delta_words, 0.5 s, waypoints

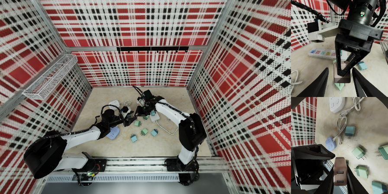R -69 641 352, -67 74 -3, 70 64 31, 26. L -90 628 345, 85 25 47, 49 -2 -87, 58. Camera 796, 0 77 64, 100 1 0

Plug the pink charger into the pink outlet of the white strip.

R right 48 away 48 tipaway 11 cw 3 tipright 11 close 26 L left 7 down 18 near 37 tipnear 8 ccw 3 tipleft 10 open 1
